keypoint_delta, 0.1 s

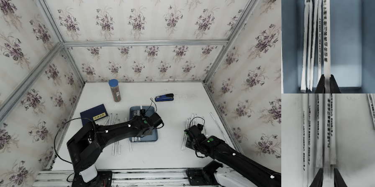R 319 758 239, 17 91 38, 92 -1 -39, 16. L 11 722 314, -3 91 41, 100 1 4, 7. Camera 789, 0 76 65, 100 0 0

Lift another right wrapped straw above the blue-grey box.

R497512499496500501504500497 L492539499494501499503501499
